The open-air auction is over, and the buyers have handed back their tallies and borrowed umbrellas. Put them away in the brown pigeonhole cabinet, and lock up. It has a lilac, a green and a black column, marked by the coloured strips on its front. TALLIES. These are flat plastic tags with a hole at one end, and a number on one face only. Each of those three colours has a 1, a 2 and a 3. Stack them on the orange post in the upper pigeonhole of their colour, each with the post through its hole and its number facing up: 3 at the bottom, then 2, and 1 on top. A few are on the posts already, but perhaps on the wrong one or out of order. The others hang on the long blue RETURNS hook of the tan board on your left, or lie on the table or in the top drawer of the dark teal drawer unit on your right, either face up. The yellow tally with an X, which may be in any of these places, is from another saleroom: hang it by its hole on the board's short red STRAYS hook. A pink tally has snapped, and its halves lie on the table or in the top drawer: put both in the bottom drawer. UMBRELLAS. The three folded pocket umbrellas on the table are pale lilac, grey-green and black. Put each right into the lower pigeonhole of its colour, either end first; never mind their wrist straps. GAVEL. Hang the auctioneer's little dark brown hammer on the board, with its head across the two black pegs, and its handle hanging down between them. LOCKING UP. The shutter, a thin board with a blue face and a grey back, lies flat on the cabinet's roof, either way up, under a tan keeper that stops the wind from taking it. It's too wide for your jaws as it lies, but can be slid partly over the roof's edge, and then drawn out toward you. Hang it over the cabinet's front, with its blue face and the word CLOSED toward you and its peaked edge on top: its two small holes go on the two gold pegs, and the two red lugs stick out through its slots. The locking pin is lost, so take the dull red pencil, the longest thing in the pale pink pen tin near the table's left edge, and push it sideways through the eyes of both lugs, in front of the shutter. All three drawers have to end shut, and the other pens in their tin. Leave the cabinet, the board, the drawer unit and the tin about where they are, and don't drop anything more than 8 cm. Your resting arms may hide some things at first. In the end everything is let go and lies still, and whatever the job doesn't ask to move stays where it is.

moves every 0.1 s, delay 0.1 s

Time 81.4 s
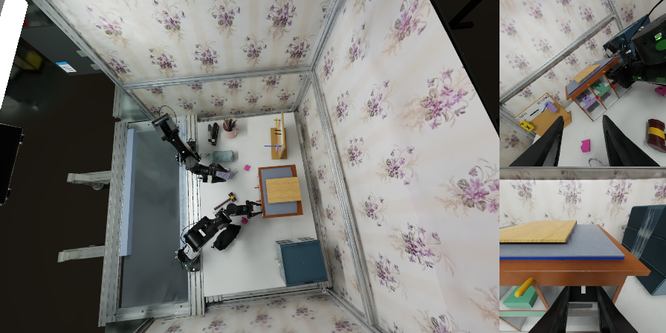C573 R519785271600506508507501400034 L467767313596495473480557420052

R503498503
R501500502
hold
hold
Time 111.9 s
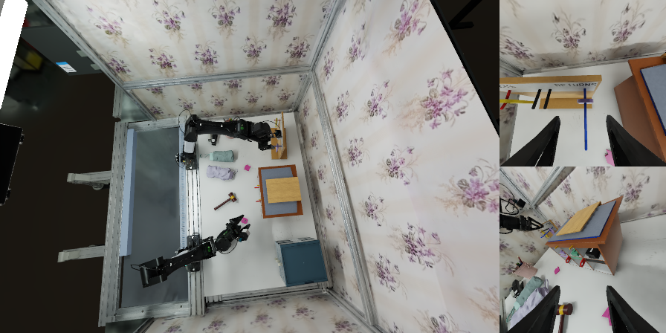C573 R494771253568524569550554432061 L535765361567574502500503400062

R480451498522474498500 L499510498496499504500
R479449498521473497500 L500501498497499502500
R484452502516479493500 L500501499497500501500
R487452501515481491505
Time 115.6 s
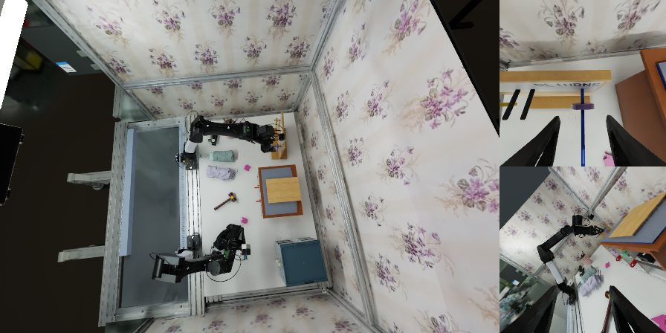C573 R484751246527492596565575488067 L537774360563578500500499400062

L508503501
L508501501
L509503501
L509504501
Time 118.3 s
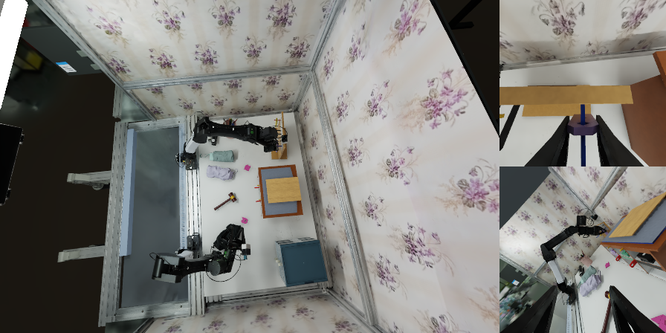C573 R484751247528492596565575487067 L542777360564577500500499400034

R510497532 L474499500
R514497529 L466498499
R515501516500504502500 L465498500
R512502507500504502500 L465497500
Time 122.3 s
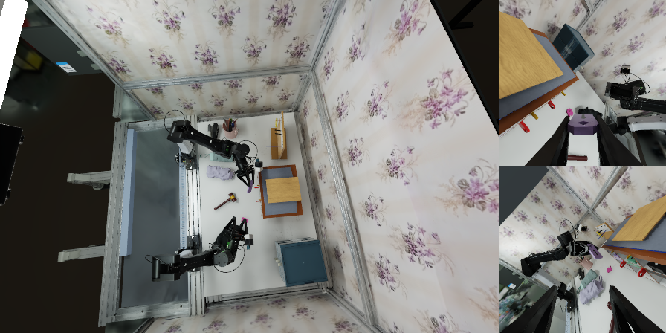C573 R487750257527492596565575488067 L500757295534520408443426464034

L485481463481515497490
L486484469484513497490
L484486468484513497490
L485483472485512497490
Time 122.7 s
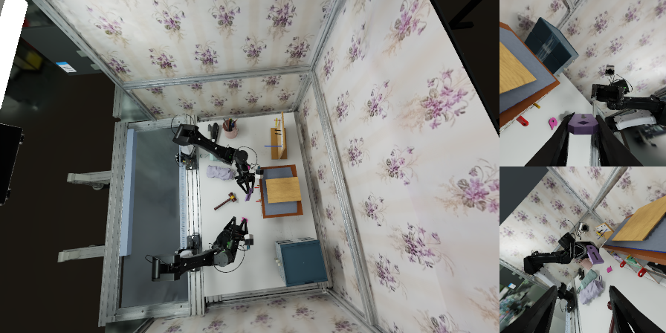C573 R487750257527492596565575488067 L499754286524505403439423481034

L486483473485511497490
L487486479489509498490
L489483483490508497490
L490481485490507496490
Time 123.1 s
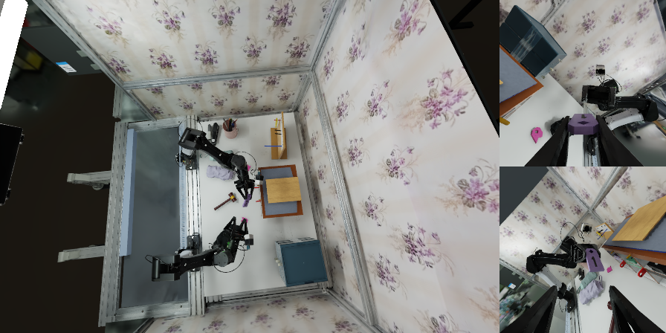C573 R487750257527492596565575488067 L497753279517494402439421494034

L491483484491507496490
L491487485492507497490
L491488487493506497490
L492488489493506497490
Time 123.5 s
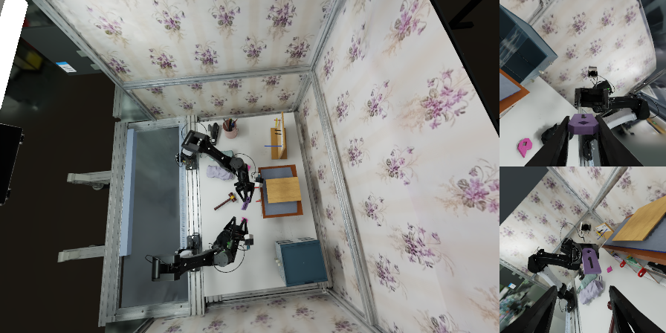C573 R487750257527492596565575488067 L496751275512486402437423503034

L492489489494506498490
L492490488494506498490
L493492490496504499490
L494493493497503499490
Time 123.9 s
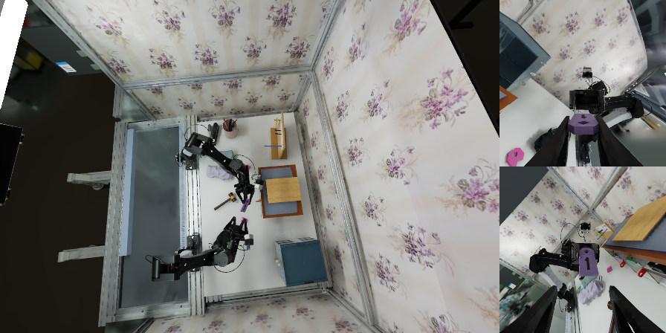C573 R487750257527492596565575488067 L495749273508482402436424509034

L495494496
L496495496
L497497496
L497497496
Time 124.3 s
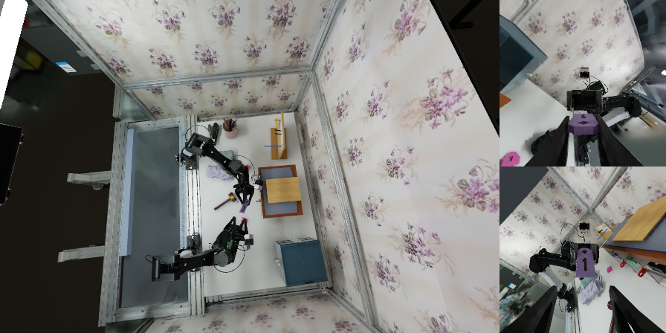C573 R487750257527492596565575488067 L494748272507480402436424511034

L498498497
L499499498
hold
hold
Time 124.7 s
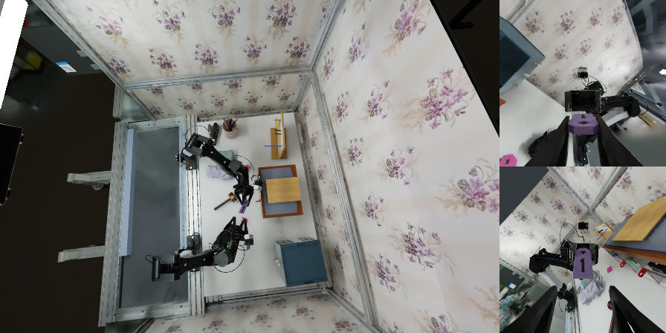C573 R487750257527492596565575488067 L493748272506479402436424512034

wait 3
R502499507499499500500
R504498513499498500500
R506499515499497500500
R508502511
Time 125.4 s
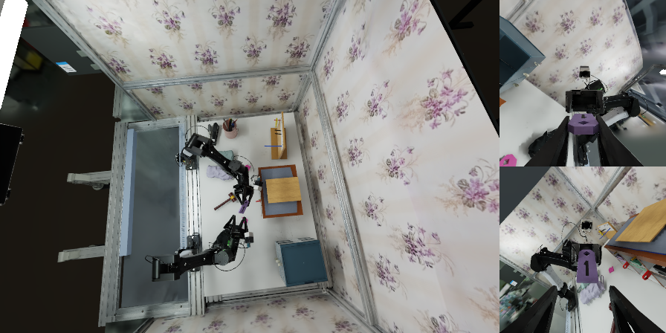C573 R487748260523492597567573490067 L493748271506479402436424512034

R508504508
R507503507
R507502508500503501500
R508503507500503501500
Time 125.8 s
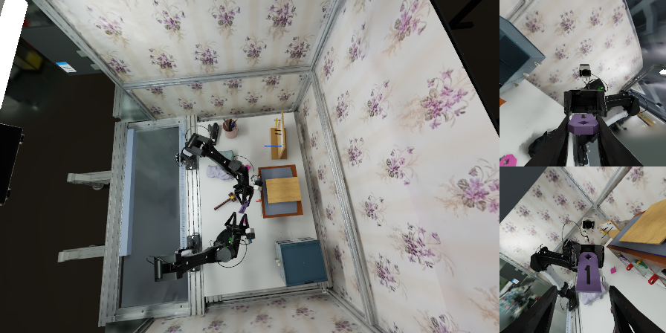C573 R487749263521492597567574491067 L493748271506479402436424512034

R508503507500503502500
R508503506499503501500
R507502503499503501500
R506503501499503501500
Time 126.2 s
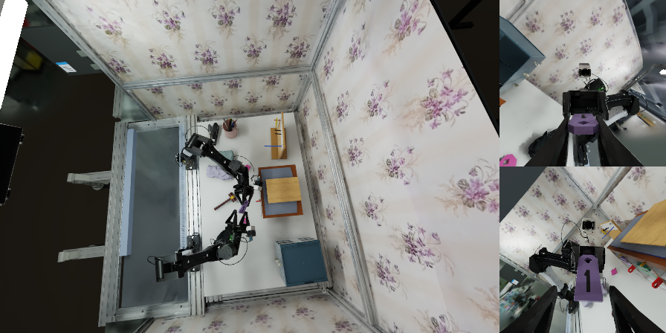C573 R488748265521492597567574491067 L493748271506479402436424512034

R505504500499503502500
R505504500500503502500
R504503500500503501500
R504503499
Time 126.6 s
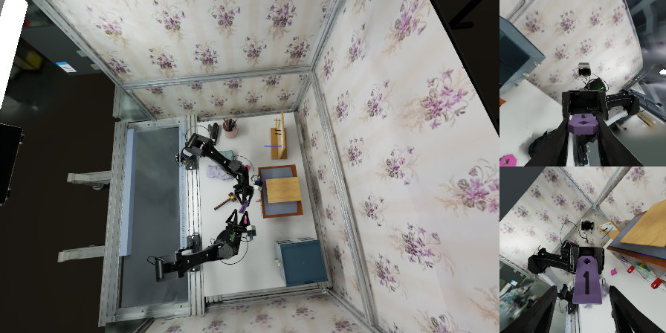C573 R489749266523492597567574491067 L493748271506479402436424512034

R503503499
R502503499
R501503500
R500503500
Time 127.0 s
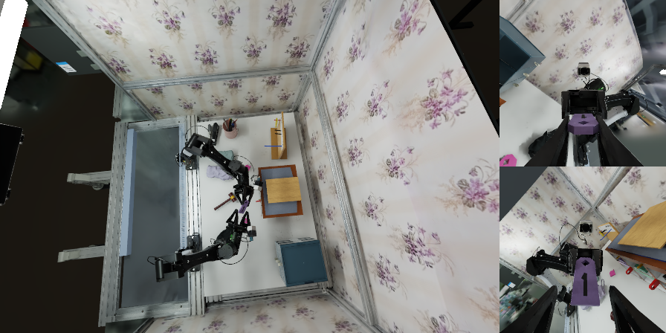C573 R490749265524492597567574489067 L493748271506479402436424512034

R500503500
R499502500
R499502500
R499502500
R499501500
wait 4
R499501500500499501460
R499501500500499500460
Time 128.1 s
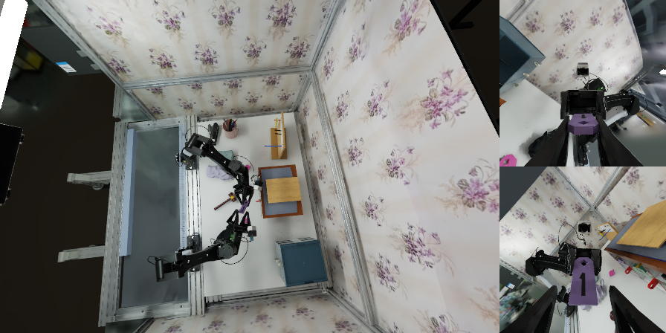C573 R490749265525492597566574489058 L493748271506479402436424512034

R499501500500499500472
R499500500500499500488
R499500500500499500489
R499500500500500500489
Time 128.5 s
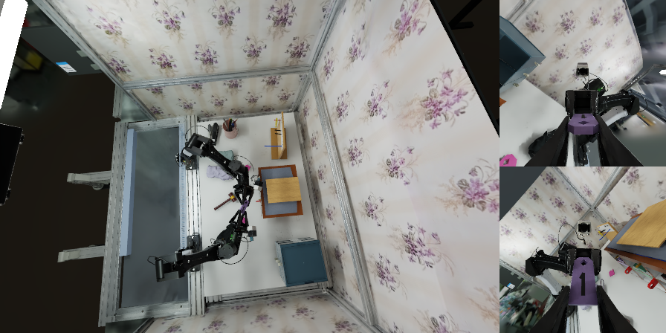C573 R490749265525492597566574489033 L493748271506479402436424512034

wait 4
L500500500500500500519
L500500500500500500519
L500500500500500500514
R500498500
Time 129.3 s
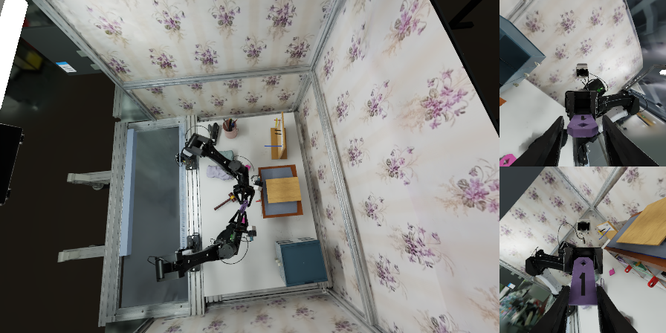C573 R490750265525493597565575489033 L493748271506480402436424512051

R500497500
R500497500
R500497500 L499503515
R500497500 L498506529
R500497500 L496508531
R500497500 L495508538507496500500
R500498500 L491505538513493499500
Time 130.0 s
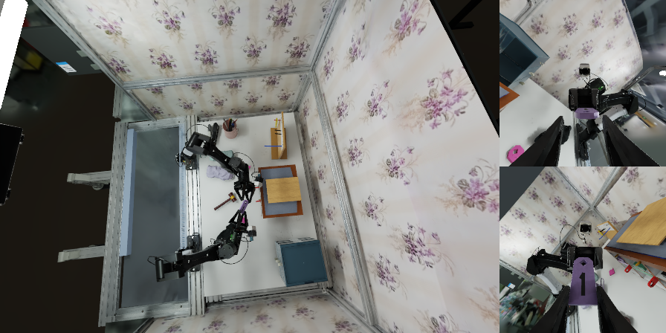C573 R490750265525493597565575489033 L495750278508480402437423510052

R499503502497505497490 L487503540518490499500
R498509503493509496490 L488499542520489497500
R499516512490515494490 L490508542522488499500
R503525520487520494490 L492522541524487503500
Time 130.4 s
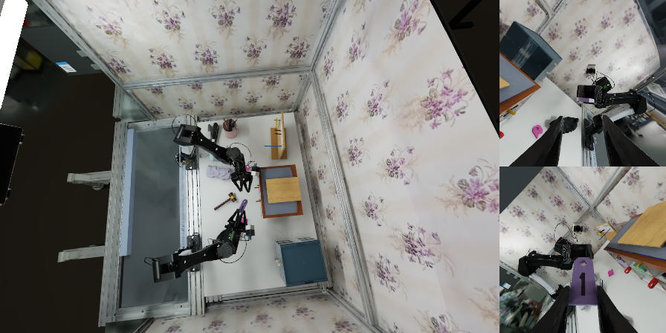C573 R488749267527494596568571485033 L493747290519494402434426492052

R509534525485524495490 L492530541524486506500
R514537523484528495490 L491531542524485507500
R518535519483531493490 L491529544524485506505
R519532517483532492490 L490525545524485505505
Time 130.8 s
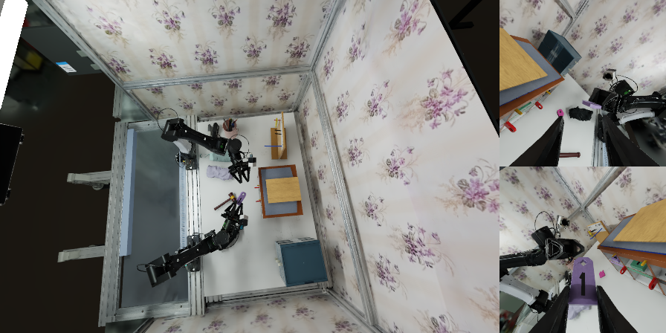C573 R485757280543504590569563464033 L492751304536518408439430462054

R520531515483532491490 L490520545524485504500
R521533514483533492490 L491514544524485502500
R521530513484533491490 L491511545523485501500
R521520514486533489490 L491511546523485501500
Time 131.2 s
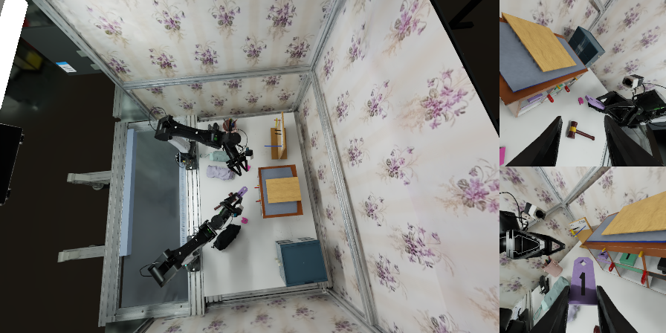C573 R485769289563517576561549438033 L491756317549538422449440438056

R522510515488532486490 L491511546523485501500
R521505516489532485490 L491510546523485501500
R519506515489531485490 L491508546523485501500
R516508515489531486490 L491507547523484501500
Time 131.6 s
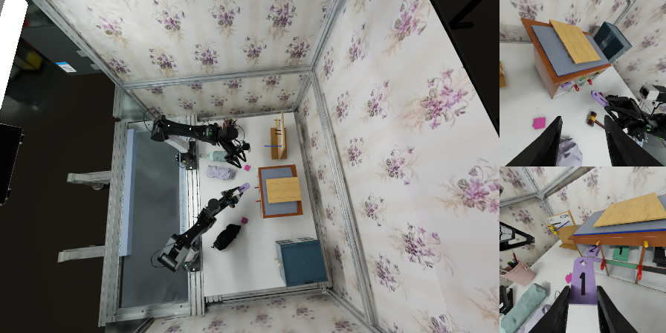C573 R487776298581520556549530418033 L490760331559555441461455420056

R514510514489531487490 L492506548523484500500
R512511514489530487490 L492505549523484500500
R510512512489528488490 L493504547522485500505
R509512508490526490490 L493502542520486500505
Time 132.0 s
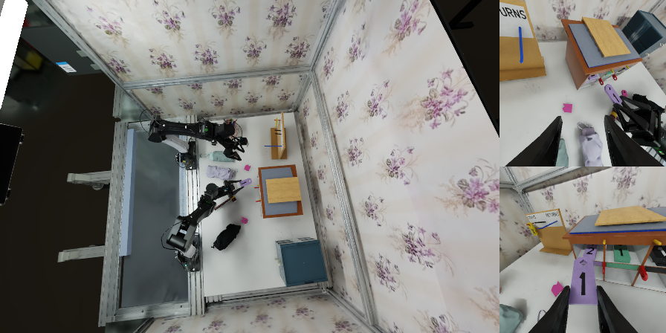C573 R489781306592517536533515407033 L489762343565565461473471408057

R507510504491523492490 L494500535517488499500
R506506498494517494490 L495497525512492498500
R508507495495512496490 L495496521509493498500
R510508495495509498490 L495497519508494498500
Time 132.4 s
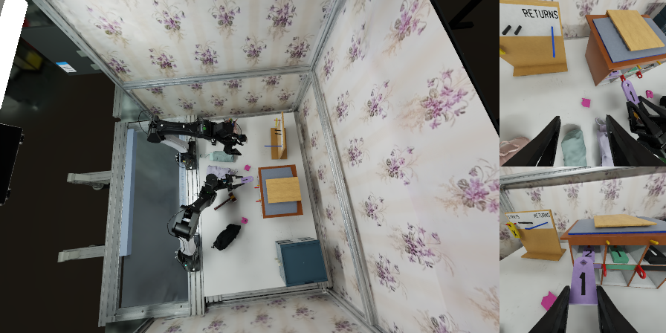C573 R490783310598511518518506402033 L488764351568570479483486402061

R511508499497508498490 L495497518507494499500
R510508501497506498490 L495498516507495499500
R510510499497506499490 L494498515506495499500
R511510498497505499490 L495498514506495499500
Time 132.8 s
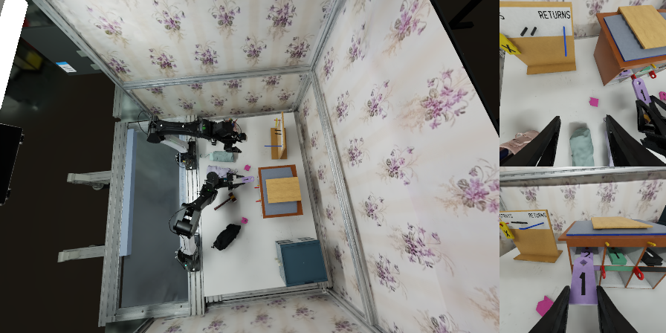C573 R492783311599510514513503401033 L488764356569572488488494401061

R512508499498505499490 L494498514505495499500
R511508499498505499490 L495498513504496499500
R508508498499504499490 L494498510503497499500
R506508497499504500490 L495498506502498499500
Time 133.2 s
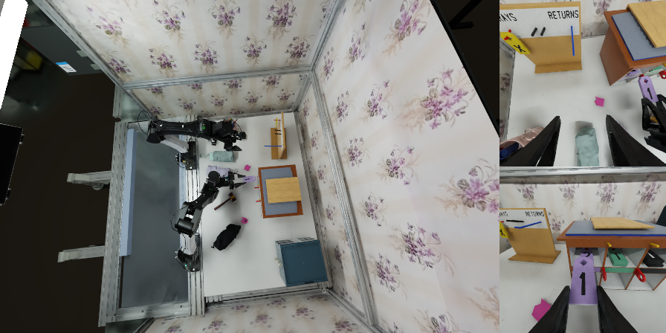C573 R494784312599509512512501401033 L488764359569572492491498400061

R506507496499504500490 L495498504
R506507496500503500490 L495498503
R505508496499503500490 L495498502
R504508497 L495498502
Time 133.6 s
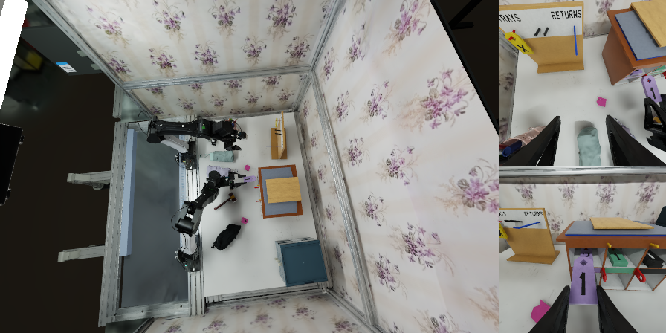C573 R494784312599509510510501401033 L488764359569572494492499400061

R503504498 L495499502
L496502501
R501498500 L497504501
L499504500
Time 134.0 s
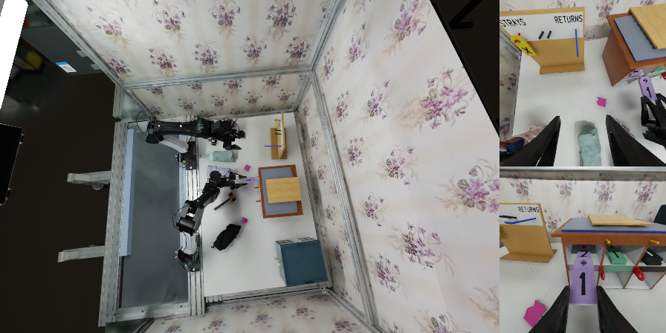C573 R495786311599509508508500400033 L487763360570571495493499400061

L500502500
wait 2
R515497501501500499490
R529495502501500498490
R530496502
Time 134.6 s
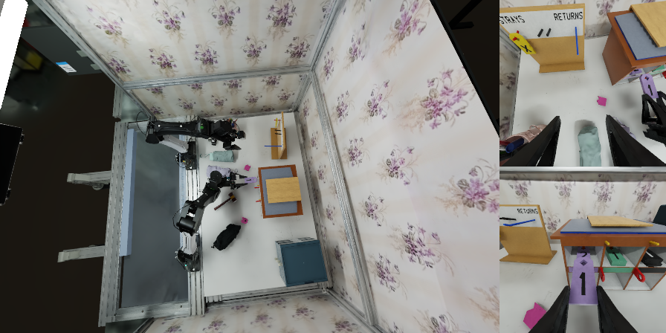C573 R497785311599508507507501400033 L487763360570571495493499400061

R528499504499498498490
R522501508498496499490
R520501510498495499490
R512501510498495500490
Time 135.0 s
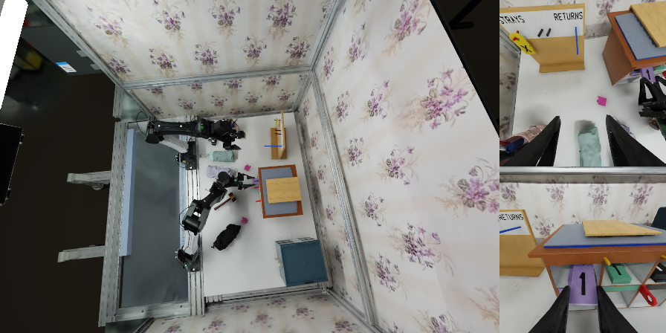C573 R508784311600506505505502400033 L487763360570571495493499400061

R512501507499496500490
R510502507499496500490
R510503507499496500490
R510504506498496501490
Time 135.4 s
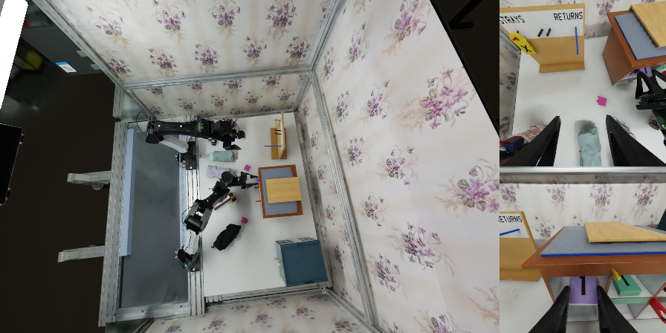C573 R512784311600506506505502400033 L487763360570571495493499400061

R509503506498496501490
R508502507498497501490
R508504507498497501490
R506507506497497501490
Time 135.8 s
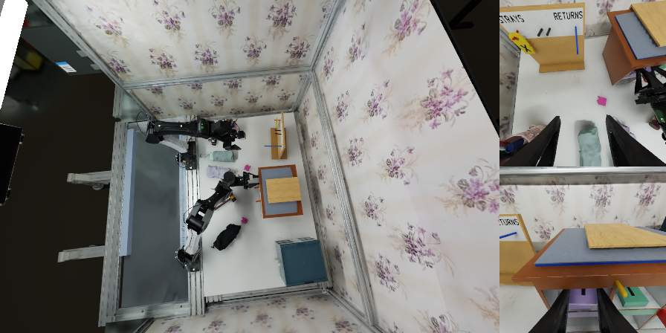C573 R515782311600505505505503400033 L487763360570571495493499400061

R503509505496497502490
R501507504496497502490
R500505505497497501490
R499505505497497501490
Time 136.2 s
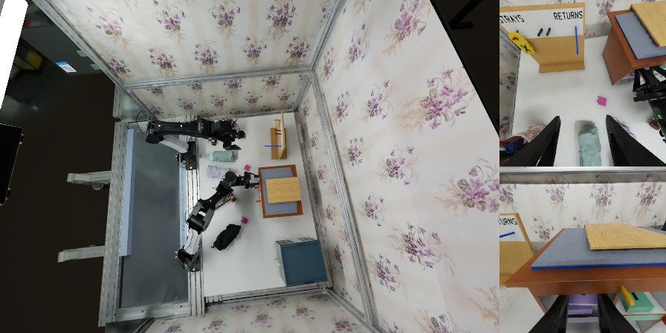C573 R517783311600505505505503400033 L487763360570571495493499400061

R499505505497497501490
R499505504498497501490
R499504503
R499503502
